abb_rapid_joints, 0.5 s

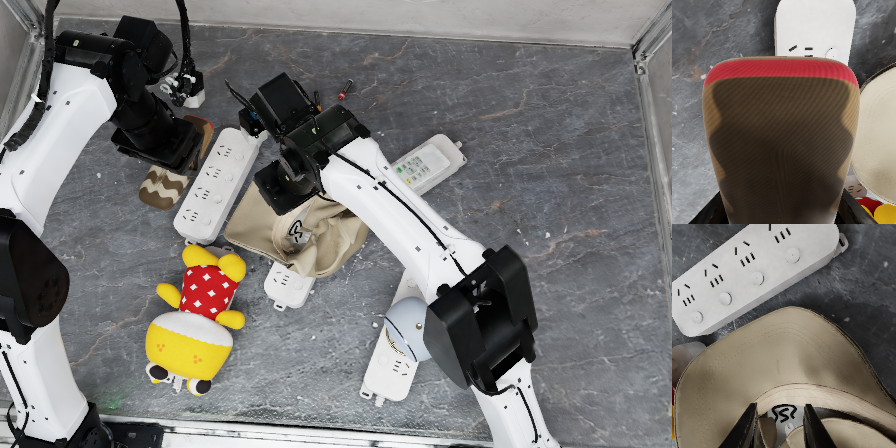R joints 41 131 120 -61 -10 0, 376 56 105, 12 33 -94, 68 -71 -17, 32. L joints -9 122 112 -79 5 10, 411 221 113, -1 -9 -100, -33 -94 9, 62. Camera 60 -44 841, 34 2 -94, 6 -100 0
T_ROB_R: MoveAbsJ [40.6,131.1,120.4,-61.3,-9.7,0.2], vmax, fine, tool0;
T_ROB_R: g_MoveTo 32.5;
T_ROB_L: MoveAbsJ [-9.3,122.5,112.0,-78.7,5.0,10.0], vmax, fine, tool0;
T_ROB_L: g_MoveTo 61.9;

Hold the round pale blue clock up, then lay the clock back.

T_ROB_R: MoveAbsJ [40.1,104.5,102.4,-74.4,-4.4,1.9], vmax, fine, tool0;
T_ROB_R: g_MoveTo 81.5;
T_ROB_L: MoveAbsJ [-14.3,127.1,108.8,-72.1,5.4,4.4], vmax, fine, tool0;
T_ROB_L: g_MoveTo 56.0;
